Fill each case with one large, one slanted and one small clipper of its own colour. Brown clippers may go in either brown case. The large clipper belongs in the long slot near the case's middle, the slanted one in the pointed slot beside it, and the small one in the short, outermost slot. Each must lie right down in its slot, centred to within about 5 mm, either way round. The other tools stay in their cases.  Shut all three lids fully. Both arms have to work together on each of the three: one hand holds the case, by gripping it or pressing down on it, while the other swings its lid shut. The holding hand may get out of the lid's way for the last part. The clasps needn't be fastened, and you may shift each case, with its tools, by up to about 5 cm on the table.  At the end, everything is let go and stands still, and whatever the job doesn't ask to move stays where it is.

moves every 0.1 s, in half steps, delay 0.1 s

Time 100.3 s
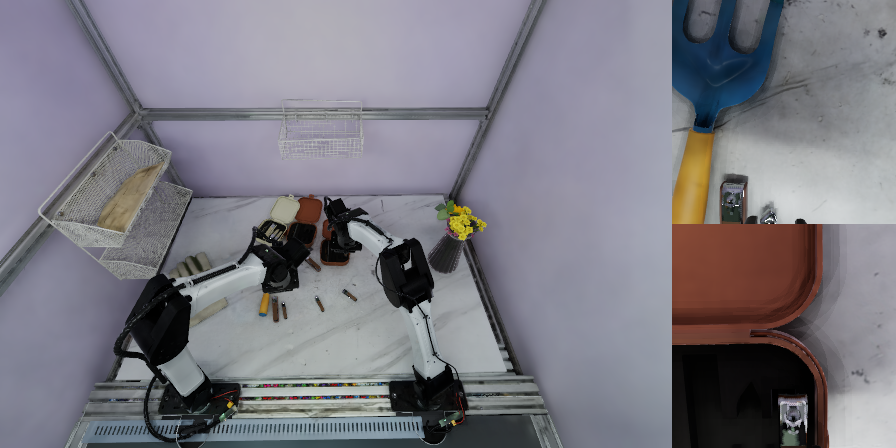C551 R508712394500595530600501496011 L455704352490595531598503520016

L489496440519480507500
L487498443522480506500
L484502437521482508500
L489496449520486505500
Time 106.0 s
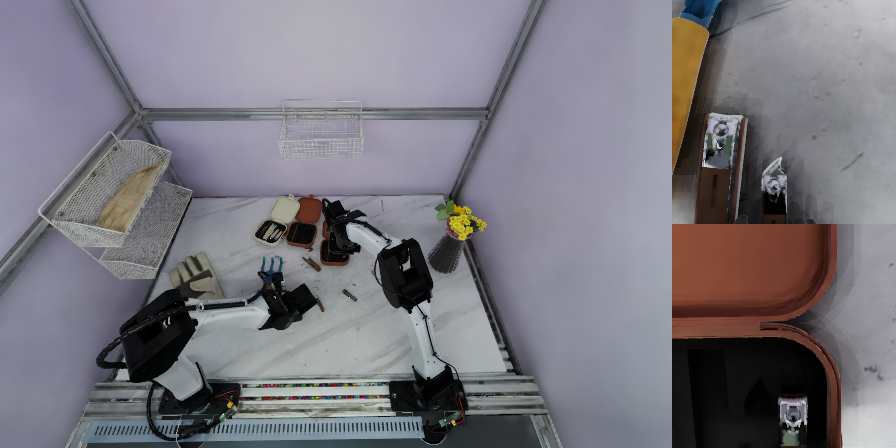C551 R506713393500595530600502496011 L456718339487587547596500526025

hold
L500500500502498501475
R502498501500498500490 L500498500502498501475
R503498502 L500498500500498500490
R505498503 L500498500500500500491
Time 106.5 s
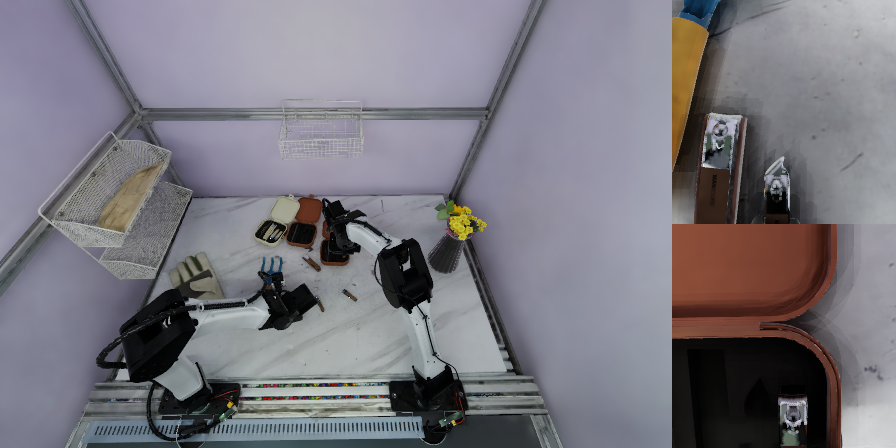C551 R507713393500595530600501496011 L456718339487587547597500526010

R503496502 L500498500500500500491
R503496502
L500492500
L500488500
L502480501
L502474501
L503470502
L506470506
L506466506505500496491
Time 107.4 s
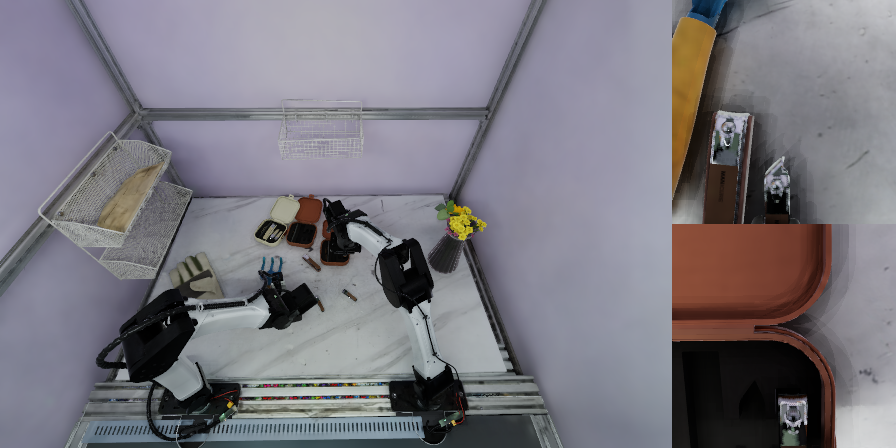C551 R507713393500595530600501496011 L455717339485588546596502526010

L506462506505500496491
L508464507506500494491
L508468507506500494491
L506474506506500494491
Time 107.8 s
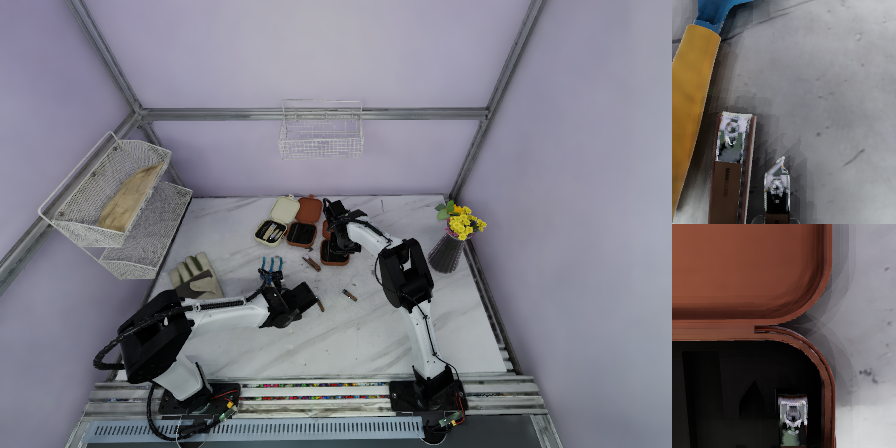C551 R507713393500595530600501497011 L455715339485588546596503526010

L506476506505500496491
L508476507505500496491
L508476507506500494491
L508478507506500494491
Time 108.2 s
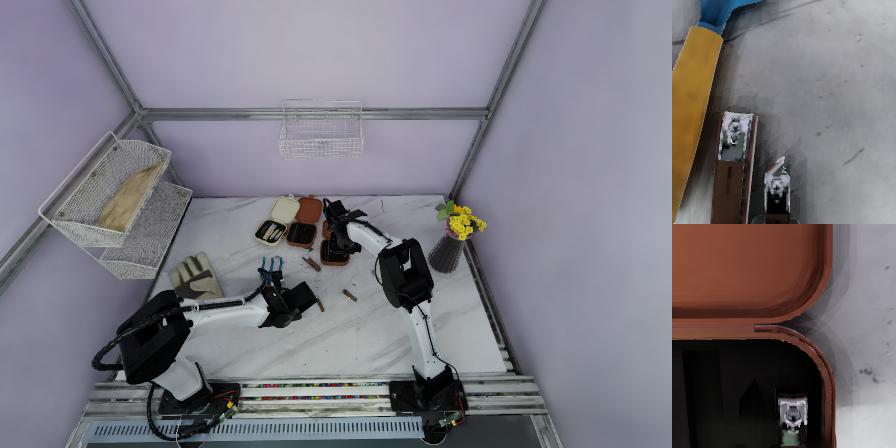C551 R507713393500595530600501497011 L455714339485588546596502526010

L504486505
L501494503
hold
hold
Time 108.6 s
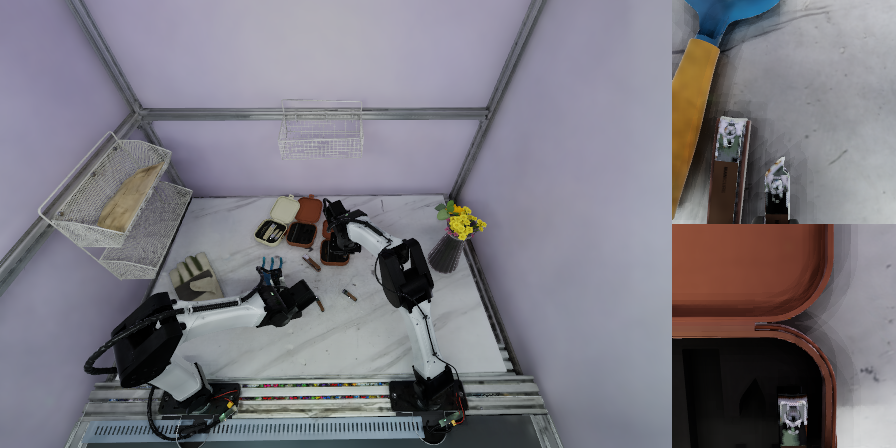C551 R507713393500595530600501497011 L456712340488587548597499526010

hold
L501498503
L500494504
L504488521499500502491
L506484534497500501491
L509482559495502501491
L509490571491506504491
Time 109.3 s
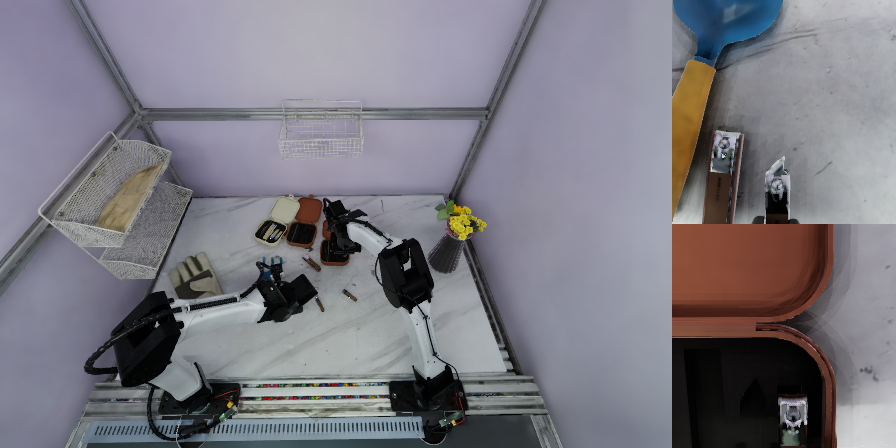C551 R507713393500595530600501497011 L457708343488586549596497528010

L508502554488508504491
L510508553486514503491
L515512556486516503491
L520510572486518501491
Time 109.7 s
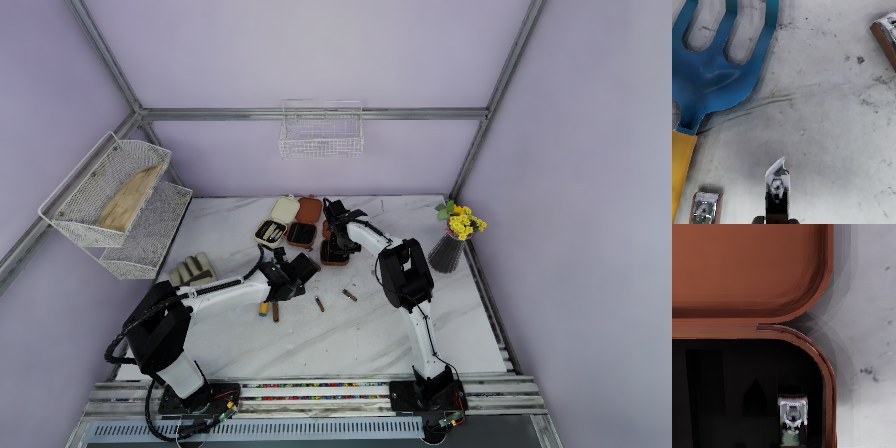C551 R507713393500595530600501497011 L458705355488587548596499527010

L516514551488516500491
L516516551488518500491
L520518556488522500491
L525518578489522498491
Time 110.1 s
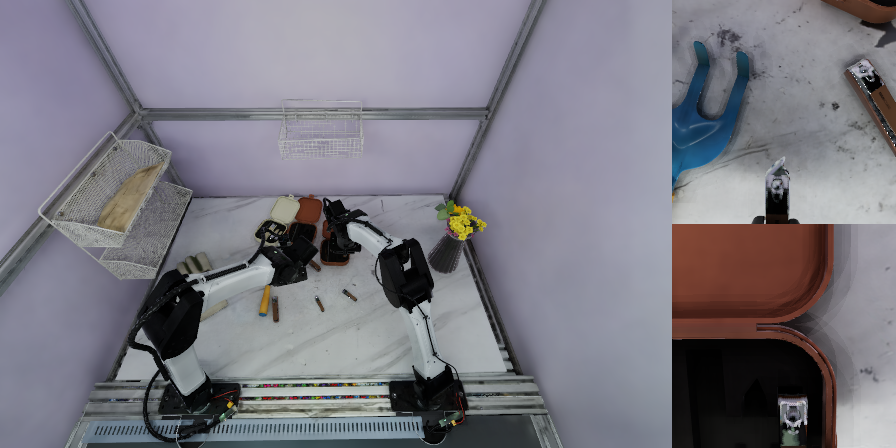C551 R507713393500595530600501497011 L460704366490588547597499522010

L519518558491518499491
L518520555491522499491
L522522560491524499491
L527522579492526498491
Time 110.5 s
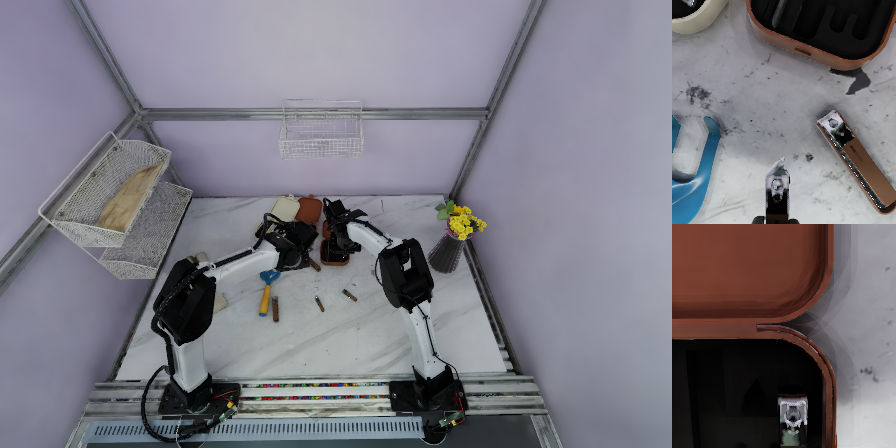C551 R507713393500595530600501497011 L462703377493588547599500516010

L519526562492522498491
R498502499 L517528557493524500491
R498500499 L522528560493528500491
R497500498 L529528580497530498491
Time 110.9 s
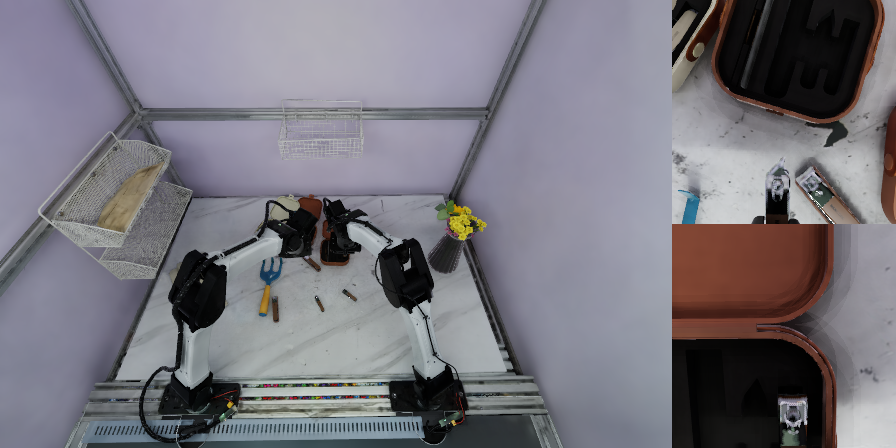C551 R507713393500595530600501497011 L464703389496588547600500508010

L521530559495524497491
L517534554494524499491
R497500498 L520534552494526499491
R496500500 L524532561497526498491
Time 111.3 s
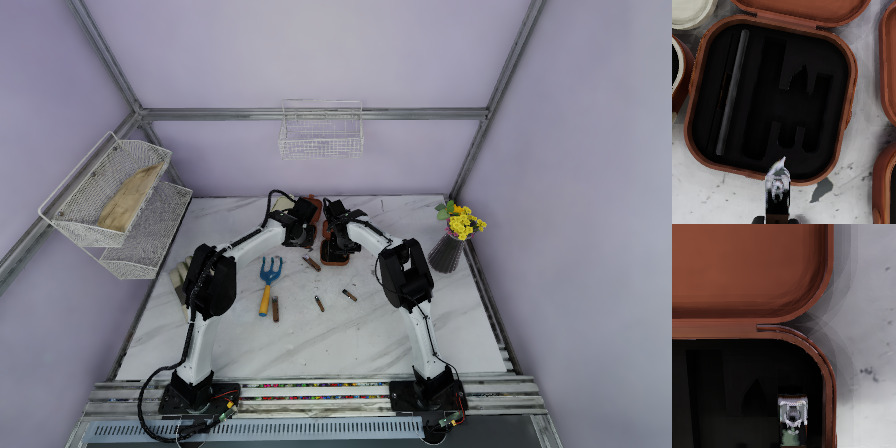C551 R507713393500595530600501497011 L466704400501588548600500499010

L517534545497522498491
L514538534496520500491
R499504497 L513538529494518499491
R499504497 L516536531497516498491
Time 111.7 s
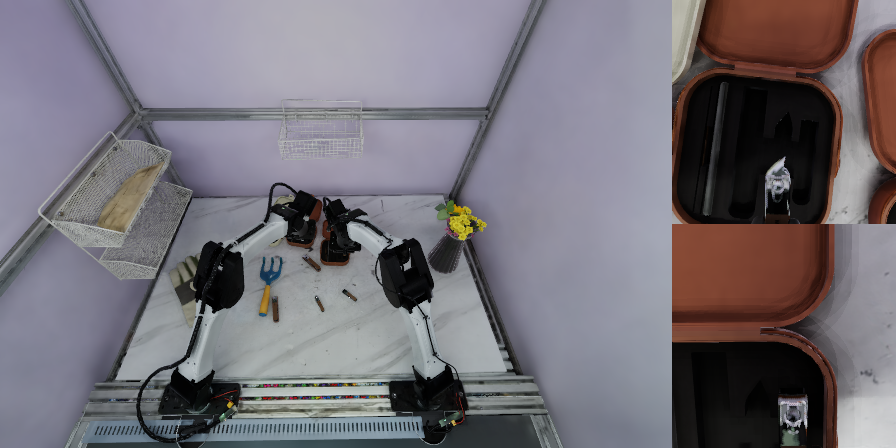C551 R507712394499595531600502497011 L468705408504587548600501491010

R499504497 L512536526495514497491
R499504497 L509534520495514497491
R499504497 L508534519495512497491
R498504499 L508536519496512495491
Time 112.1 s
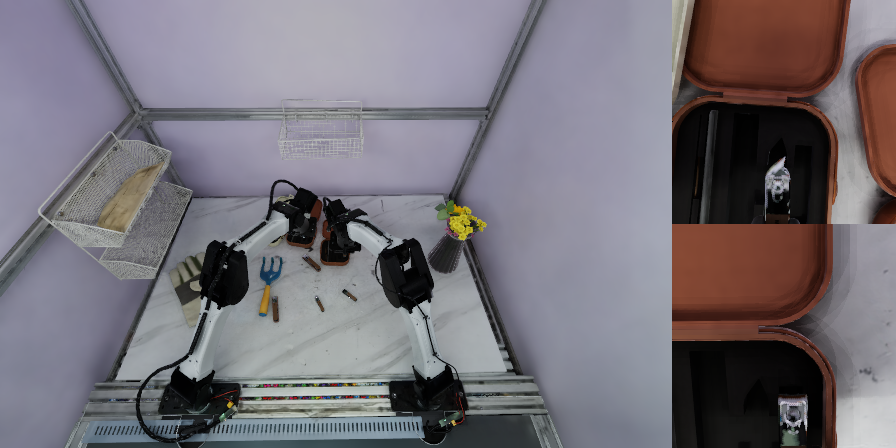C551 R507712393499595531600502496011 L468706412506587549599501486010

R498504499 L508538519496510495491
R499504497 L508538514496508495491
L507536511498508496491
L508532510498508496491
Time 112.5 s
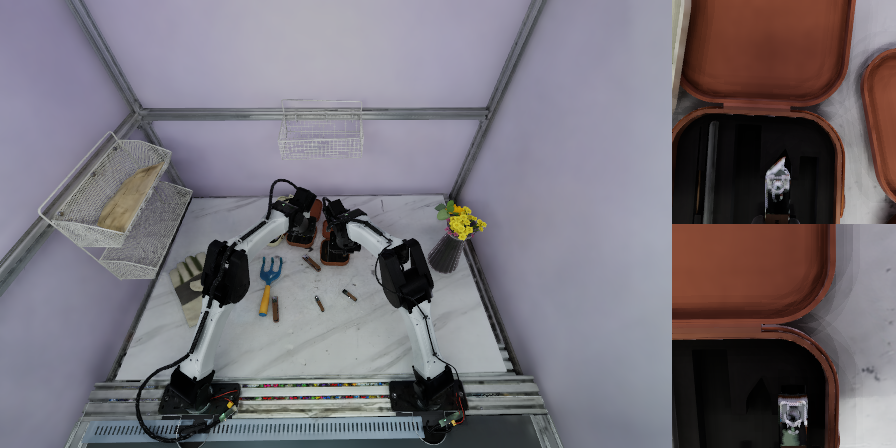C551 R507712393499595531600502496011 L468707413506588548599501484010

R501504498 L508530510499506495491
L509530508497506493491
L509530508497506493491
L509530508497506493491
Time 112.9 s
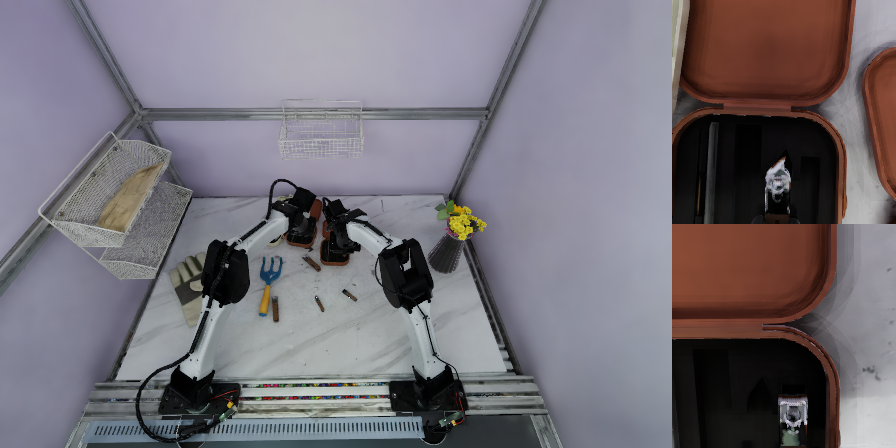C551 R506712393499595531600502496011 L468708413506588548599502484010

R503504499 L509530508499504495491
L509528508
L507522504
L504514500
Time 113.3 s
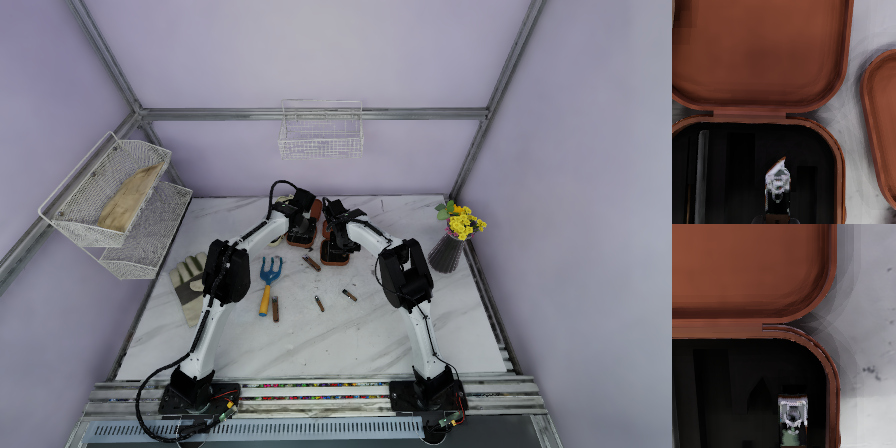C551 R506712393499595531600502496011 L469710414509588547598500482010

L501506498
hold
L497504498
L497502498
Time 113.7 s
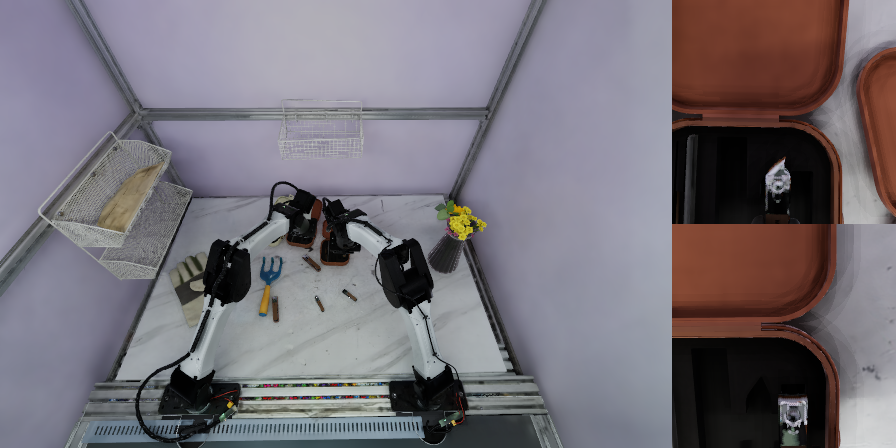C551 R507712393500595530600502496011 L469711415510588547598499482010

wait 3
L497500498499502502491
L495502497
R499502502 L493504496
R500504500 L493504496500504500491
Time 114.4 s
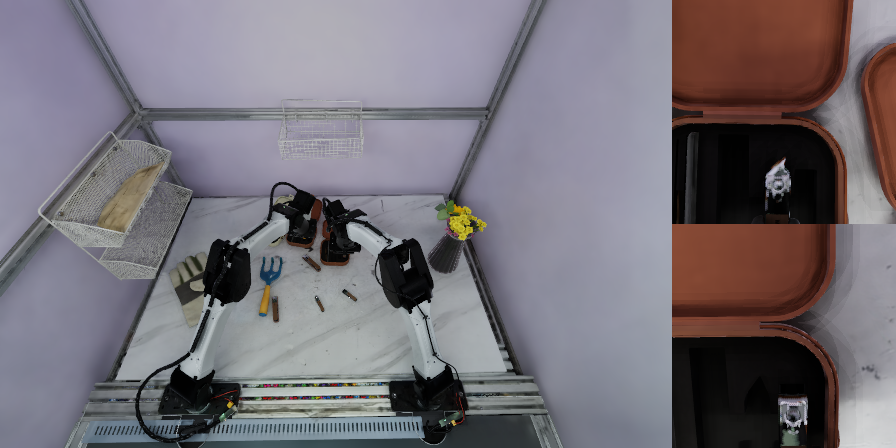C551 R507713393500595530600502496011 L469712414509588546598499481010

R500508500498500499490 L498498499
R501512498 L501488503504504498491
R500512500 L502480504
R501516498497500498490 L503476507505502496491
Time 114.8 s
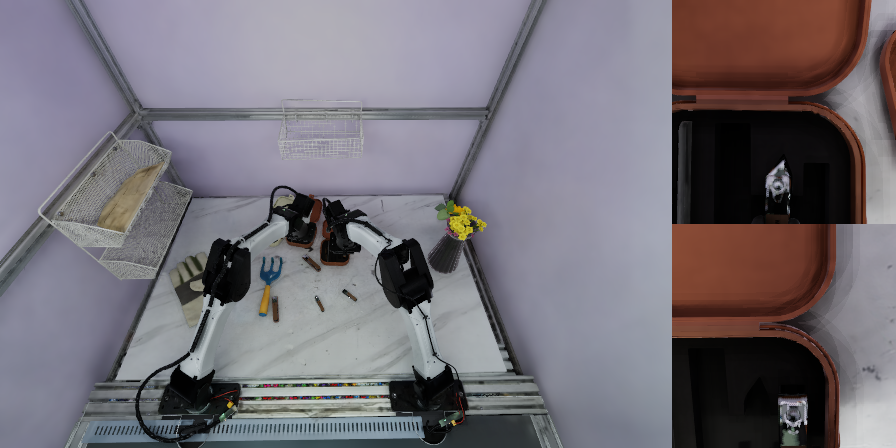C551 R507713393500595530600502496011 L468716413509589545598500480010

R501518498 L504476505505500496491
R501518498 L504476505505500496491
R501518498 L502478504
R501520498 L502478504
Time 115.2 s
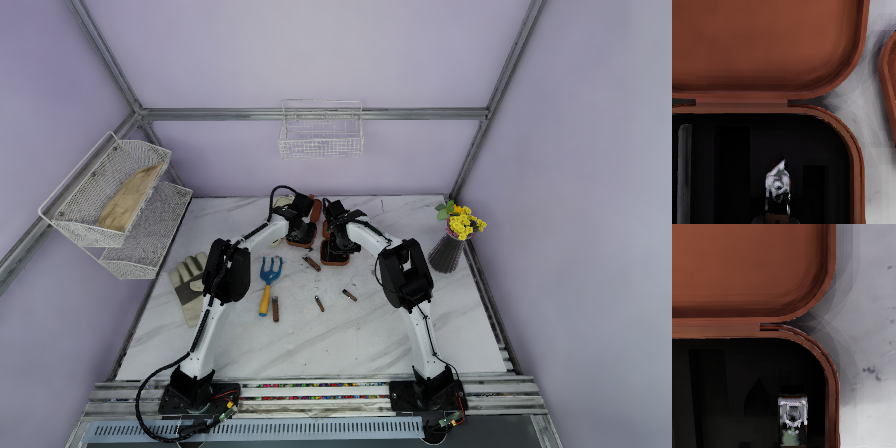C551 R507713393500595531600502496011 L468716413510589545598500480010

R501518498 L501480503
R501518498 L501478503
R501516498 L502480501
R501508498 L502488501
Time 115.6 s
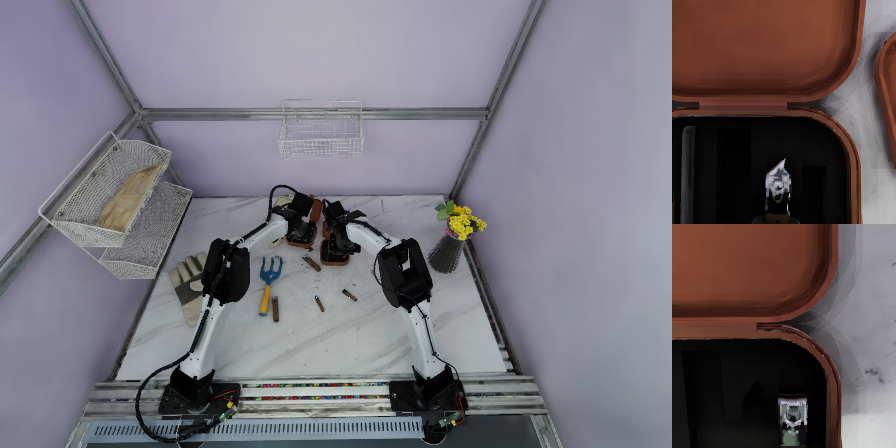C551 R507715393500596529600501496011 L468714414510588546598499479010

hold
L501506498
L501508498
L501506498
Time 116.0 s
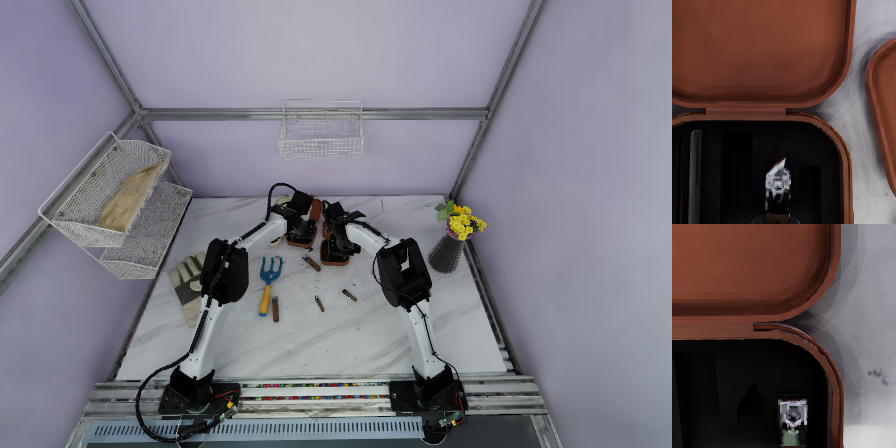C551 R507715393501596529600500496011 L468712414511588547598499479010

L501506498
L501506498
L501506498
L501506498
L501506498
L501506498
L501506498
L501506498
L500506500
L500506500
L498506499
L501504498
L500506500
L500506500
L498504499
L500504500
L500504500
R500498500500500500514 L498506499
R500498500500500500505 L498508499
L500512500
L499514497497500501491
R500490500 L499520497
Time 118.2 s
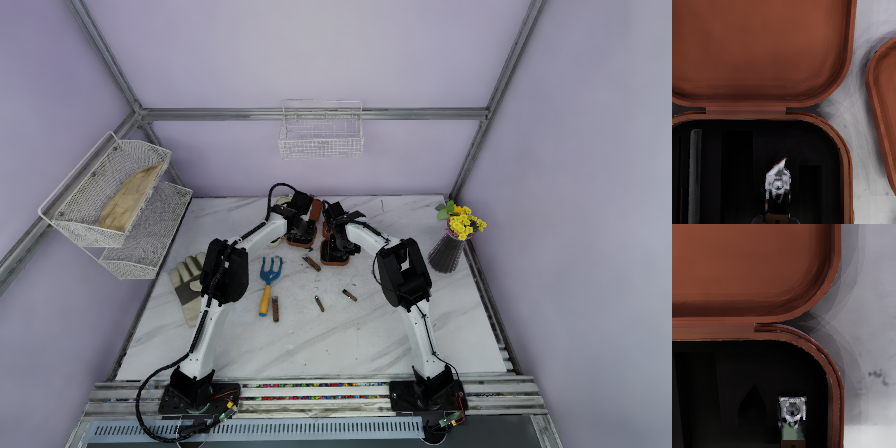C551 R507715393501596529600501496016 L468712414511588547598499479010

R500482500 L499522497496500502491
R499466495 L499524497
R496450491 L499522497
R488434474502494501500 L498516499
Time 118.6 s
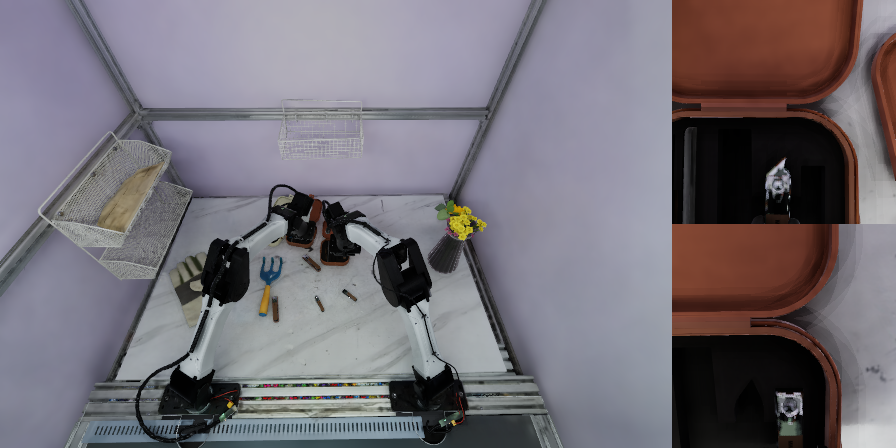C551 R507715392501596528600500496016 L468714414510588546598499479010

R478418459503490502500 L498512499
R468418437505484503500 L498510499
R467432419504480500500 L498510499
R474456419501482498500 L498510499
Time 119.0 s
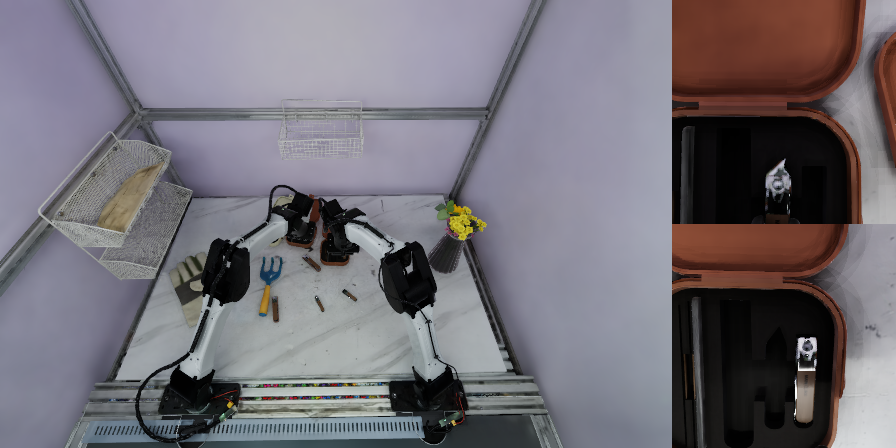C551 R504706386499596529600501501016 L468715414510588545598499479010

R475474422499480497500 L498510499
R476482423501478498500 L500510500
R475482417501476498500 L500508500
R477478444503480502500 L501504503
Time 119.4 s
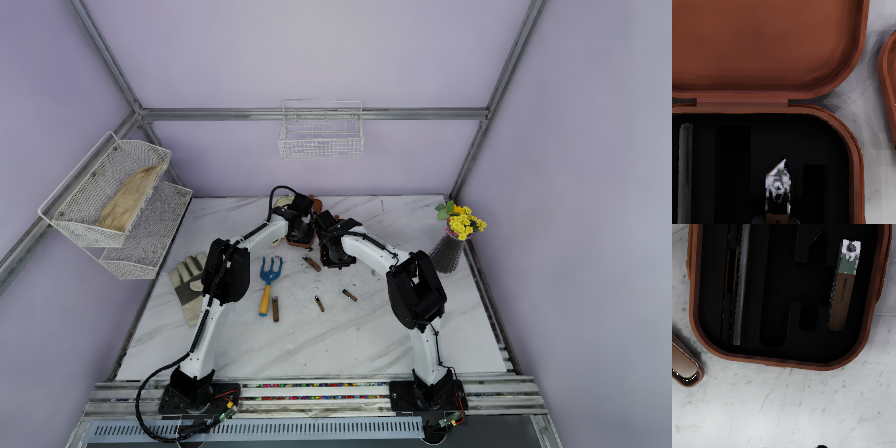C551 R500704372498596527599499511016 L468716413510589545598499479010

R471478448507480504500
R470486445507478504500
R467494427505474503500
R467488445507478504500
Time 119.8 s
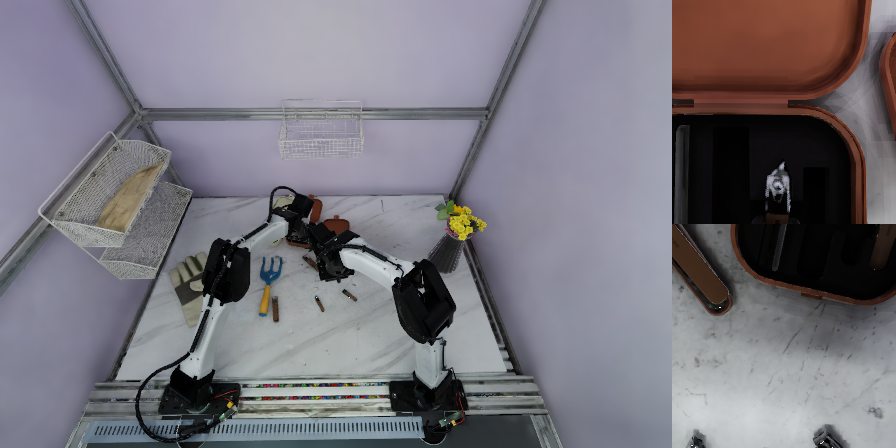C551 R497703361495596527598499522016 L468716413510589545598499479010

R468490448507478504500
R470494452508480507500
R474498447507478504500
R473496456505480503500
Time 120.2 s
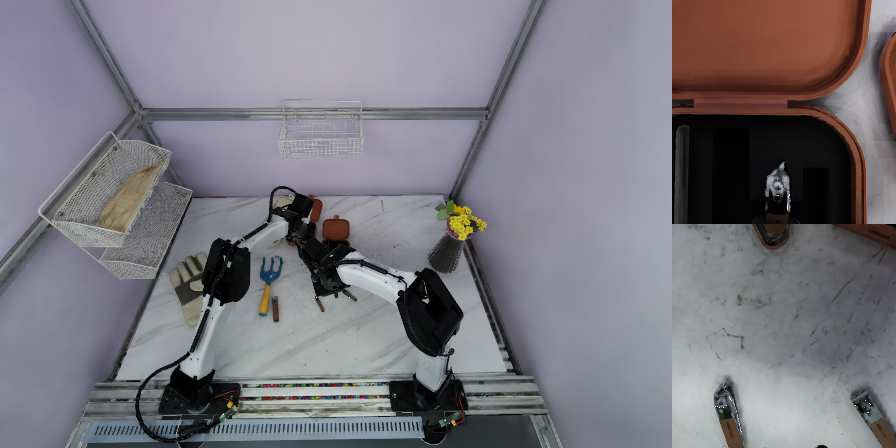C551 R493705350492596526595499532016 L468716414510589545598499479010

R475492468506484506500
R479494476506486506500
R484496476504488505500
R483494478504488505500
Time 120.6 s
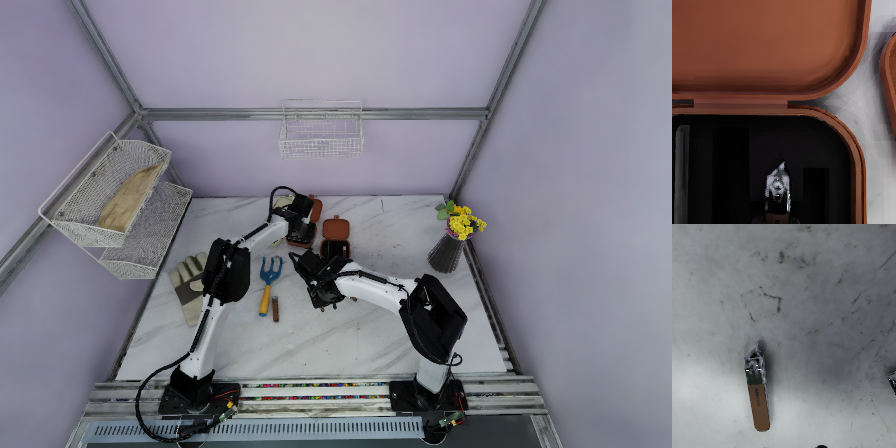C551 R491706344490596526592499540016 L468716414510589545598499479010

R484492484504490505500
R487492487504490505500
R487492487504490505500
R485492486504490505500
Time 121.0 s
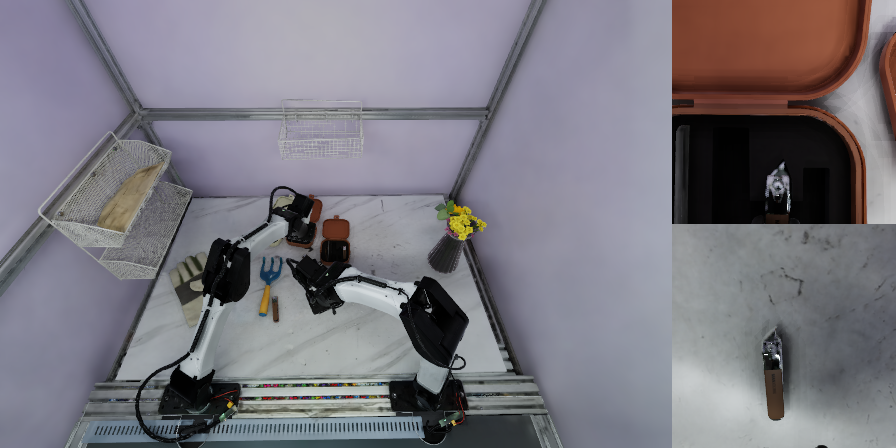C551 R490707341489596526590499543016 L468716414510589545598499480010

R486492485504490505500
R487490490504492505500
R489490496504496505500
R491488499504496505500
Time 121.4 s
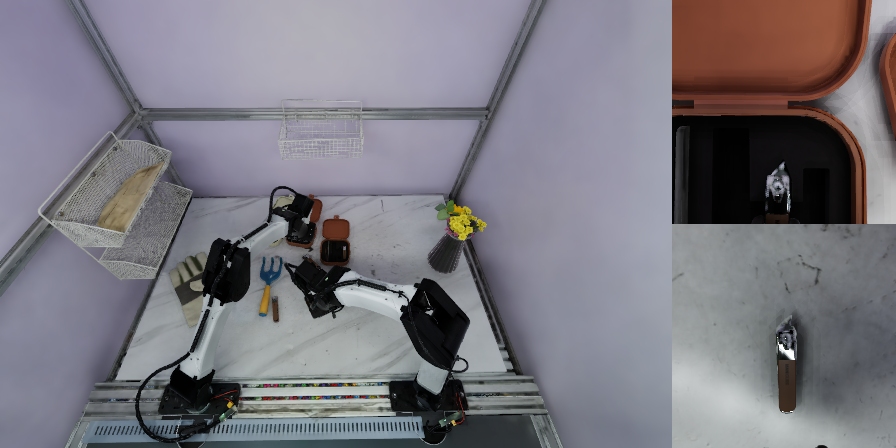C551 R489708339488596526589499546016 L468716414510589545598499480010

R491488499
R493488500
R493488500
R493488500
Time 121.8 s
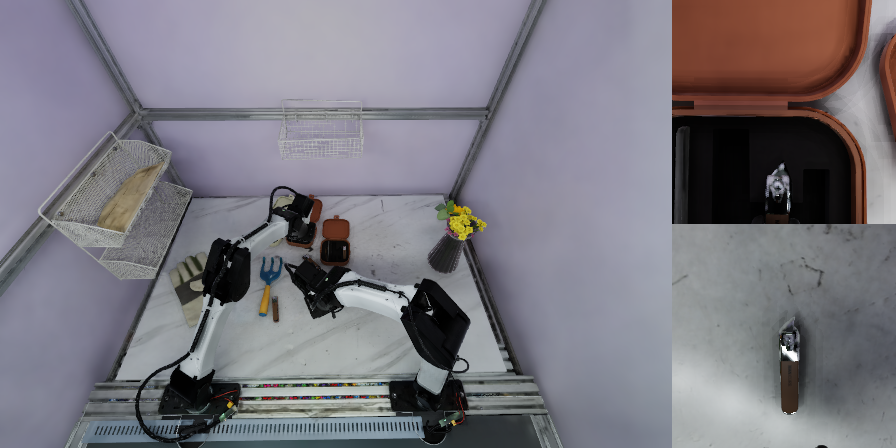C551 R488707339487596527589499546016 L468716414510589545598499480010

R496492500
R498496499
hold
hold
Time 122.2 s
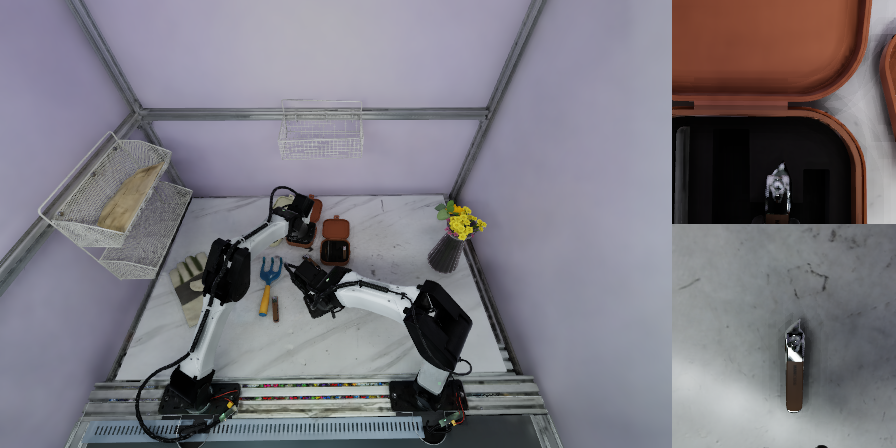C551 R488706339485595527588500547016 L468716414510589545598499480010

hold
R499506506500502500516 L498500499499500502514
R496510511500502500516 L499498497499500502506
R491524523498502499509
R489538533 L499500497
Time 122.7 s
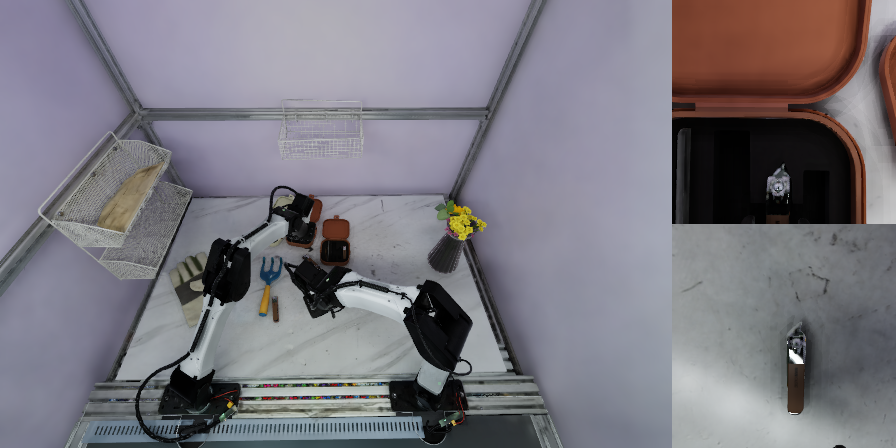C551 R487706339485595528588500548030 L468716414510589545598500480018

R487552537 L498492499
R487556541 L498484499
R485546533 L499470497
R485540526 L497460493
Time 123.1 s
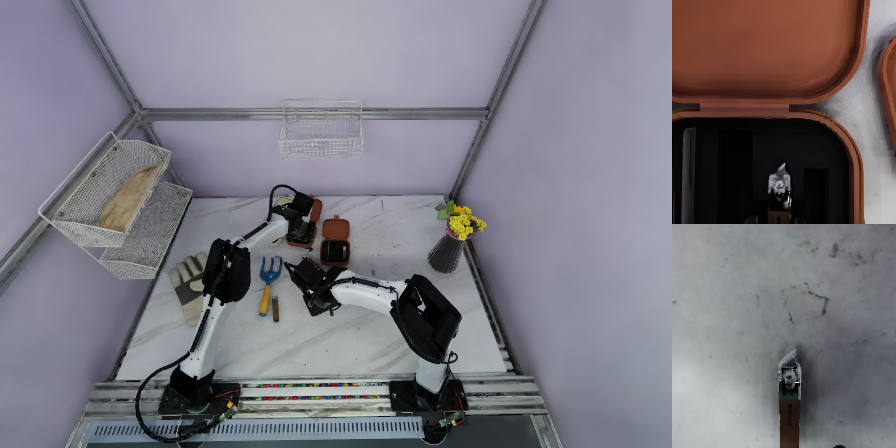C551 R487713343487595527588499547031 L468715414509589545598500480016

R487530518 L493446484
R491526511 L488434474
R496524507 L480426455
R500524504 L474412442
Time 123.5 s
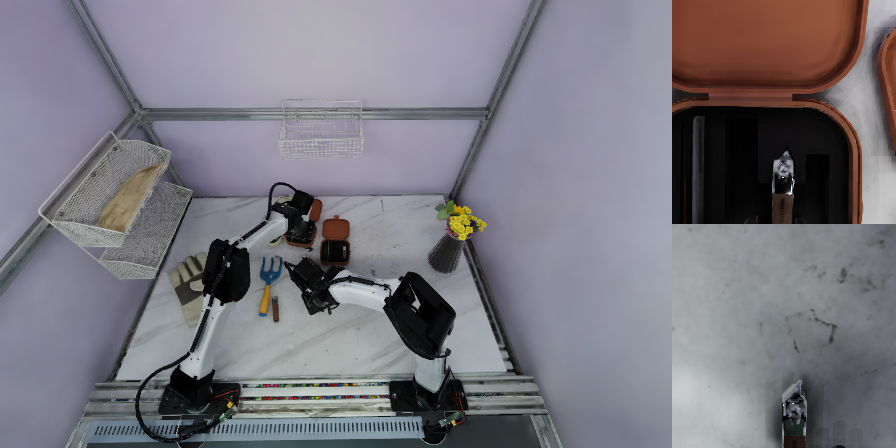C551 R485714345485594529588499548031 L467713412508590543598501480016

R501524503495502497500 L467416427507500497500
R503526502495502497500 L466428424508500495500
R504526500495502497500 L476448443508500495500
R503520502 L478462447510500495500
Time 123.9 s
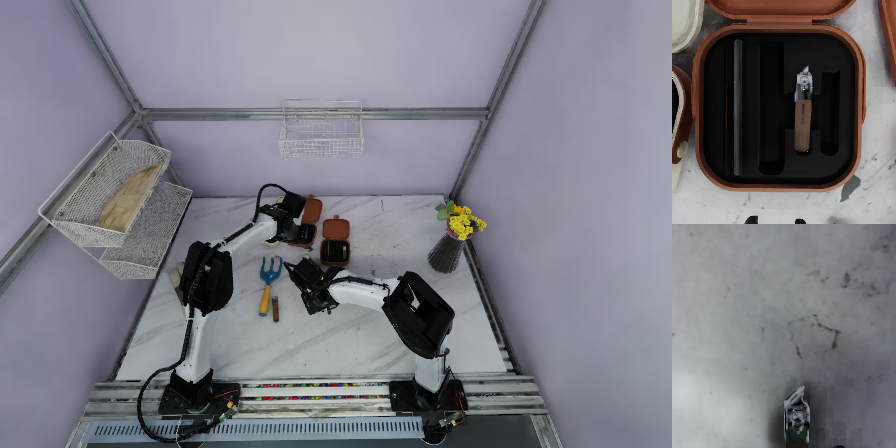C551 R485716345485595529588499548031 L461704400507591541598501480016

R502510501 L477470442510502495500
R501504498 L476474439508502495500
L478466443511502493500
L484464453514502492500
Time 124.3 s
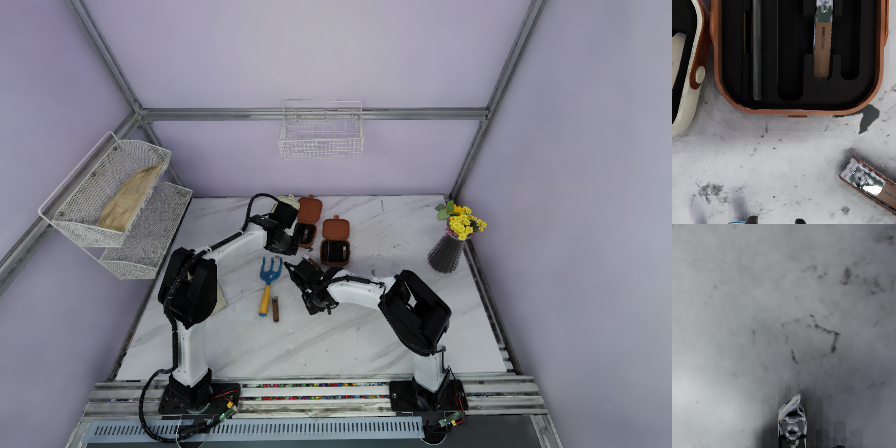C551 R485717346486595528588499547031 L456704389507592540598502480016

L482474448511502493500
L489476463510500495500
L494478471510502495500
L497480475510502495500
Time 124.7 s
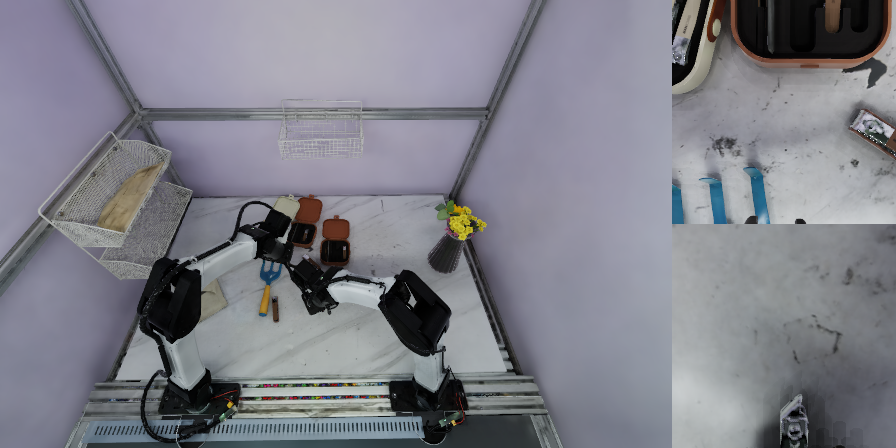C551 R485717346486595528588500547031 L452703382508591541598501480016

L496484472510502495500
L497482475510502495500
L498480480510502495500
L499480486508502495500
